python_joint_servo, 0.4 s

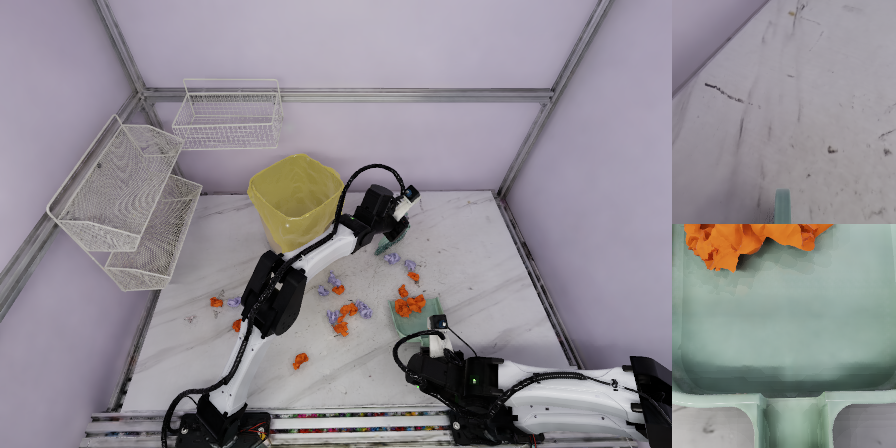R joints 70 56 20 -36 39 62, 156 -175 51, 67 3 -74, 5 -100 0, 24. L joints -40 133 114 -11 9 16, 487 -141 168, 54 -68 -50, -82 -54 -16, 8. Camera -128 71 893, 63 -2 -77, -2 -100 1
right.servo_j([1.229, 0.971, 0.355, -0.635, 0.672, 1.081])
right.gripper.move(0.024)
left.servo_j([-0.695, 2.328, 1.992, -0.200, 0.162, 0.280])
left.gripper.move(0.008)

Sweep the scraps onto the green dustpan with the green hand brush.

right.servo_j([1.157, 0.976, 0.391, -0.663, 0.572, 1.030])
right.gripper.move(0.000)
left.servo_j([-0.722, 2.275, 1.903, -0.175, 0.267, 0.349])
left.gripper.move(0.000)
